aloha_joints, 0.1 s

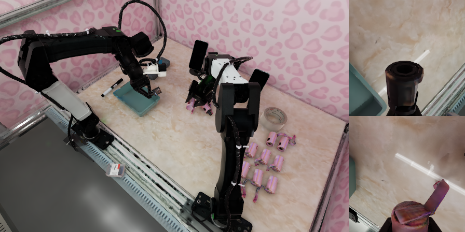R joints 34 126 108 -69 -27 20, 326 0 82, -21 40 -89, 20 -88 -44, 31. L joints -20 78 65 -67 29 18, 216 142 154, -3 -50 -86, -64 -66 40, 13. Camera -169 -224 733, 49 31 -81, 53 -84 0
[-0.354, 1.366, 1.127, -1.166, 0.506, 0.312, 0.14, 0.588, 2.198, 1.882, -1.200, -0.463, 0.346, 0.34]

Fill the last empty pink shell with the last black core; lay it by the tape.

[-0.387, 1.342, 1.126, -1.113, 0.637, 0.031, 0.00, 0.555, 2.097, 1.758, -1.113, -0.561, 0.569, 0.00]
